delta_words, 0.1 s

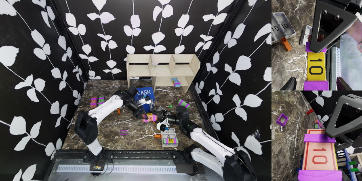R 132 698 345, -92 26 28, -8 -84 53, 51. L 69 681 348, 75 59 -29, 11 -55 -83, 61. Camera 883, 1 77 64, 100 -1 0

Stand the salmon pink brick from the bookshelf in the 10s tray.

R right 0 close 16 L down 4 tipleft 1 close 1
